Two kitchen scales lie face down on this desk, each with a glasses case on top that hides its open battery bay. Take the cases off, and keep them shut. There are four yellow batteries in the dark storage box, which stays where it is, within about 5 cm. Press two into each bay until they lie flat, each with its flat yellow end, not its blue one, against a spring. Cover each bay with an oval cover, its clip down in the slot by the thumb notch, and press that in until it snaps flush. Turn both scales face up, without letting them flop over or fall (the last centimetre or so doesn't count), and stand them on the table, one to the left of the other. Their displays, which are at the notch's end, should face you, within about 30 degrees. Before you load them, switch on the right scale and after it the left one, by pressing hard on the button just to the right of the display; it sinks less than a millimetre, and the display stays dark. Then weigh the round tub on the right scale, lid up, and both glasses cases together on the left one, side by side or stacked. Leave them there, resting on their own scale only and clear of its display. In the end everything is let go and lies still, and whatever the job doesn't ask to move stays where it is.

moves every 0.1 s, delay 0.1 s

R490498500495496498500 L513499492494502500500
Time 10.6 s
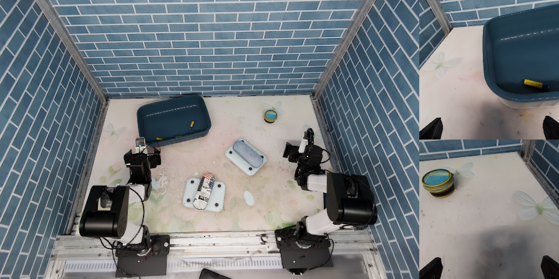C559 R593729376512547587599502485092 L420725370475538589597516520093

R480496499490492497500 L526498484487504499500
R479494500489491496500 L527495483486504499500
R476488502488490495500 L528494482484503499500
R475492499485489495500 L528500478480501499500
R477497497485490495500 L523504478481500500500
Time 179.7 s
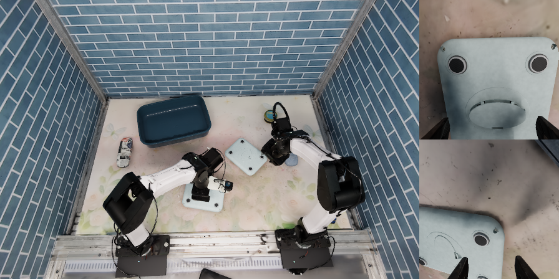C559 R557734364479596518568528432042 L491734324511599501482503402077

L485502498500497513494
L486502498499498508494
L490502499499498505494
L494502500500499503494
L495502500500499502494
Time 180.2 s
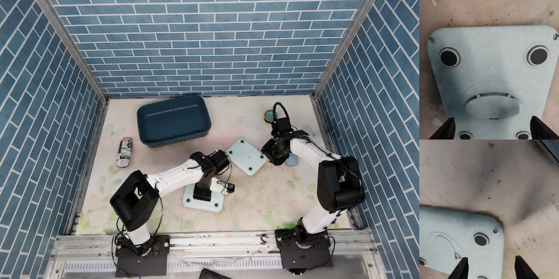C559 R557734364479596518568528432042 L488734323501600501482501402066

L496502500500499501494
L497502499499499501494
L498502499499500501494
L498502499499500501494
L498501500500500500494
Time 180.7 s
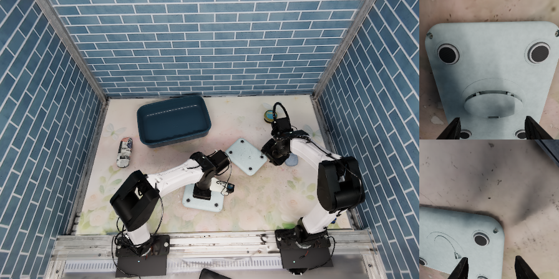C559 R557734364479596518568528432042 L488734323500600501483500402056

L499500500500500500494
L499500500500500500494
L500500500500500500494
L500500499500500500494
L500500499500500500494
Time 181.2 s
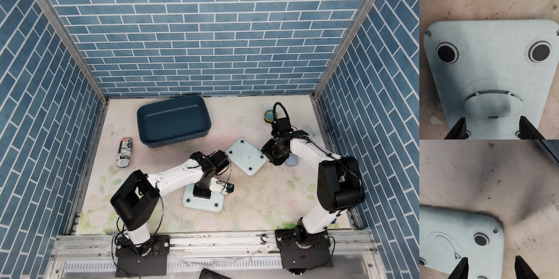C559 R557734364479596518568528432042 L487735323499600500483500401046

L500500500500500500494
L500500499500500500494
L500500499500500500494
L500500500500500500494
L500500500500500500494
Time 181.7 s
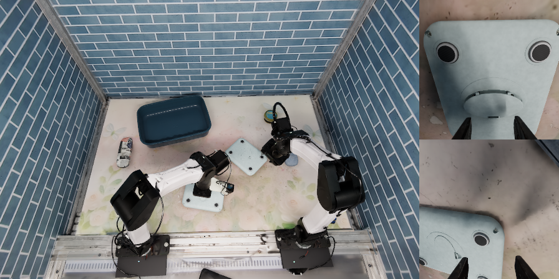C559 R557734364479596518568528432042 L487735323499600500483500401036

L500500500500500500494
L500500499500500500494
L500500500500500500494
L500500500500500500495
hold
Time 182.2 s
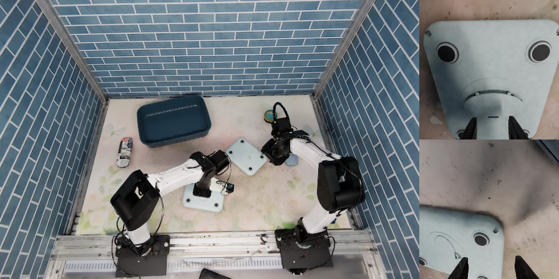C559 R557734364479596518568528432042 L487735323499600500483500401026

hold
hold
L498508500
L497516501500499500500
L498519501
L501517504
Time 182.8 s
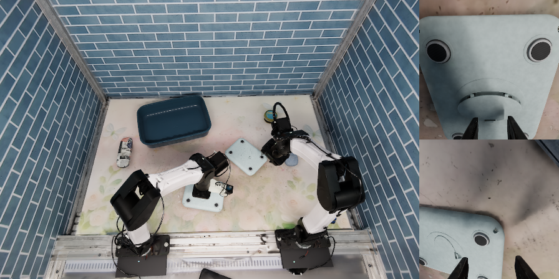C559 R557734364479596518568528432042 L486738322498600499483499401025

L504516505
L504516505
L503516505
L502520504
L502525503
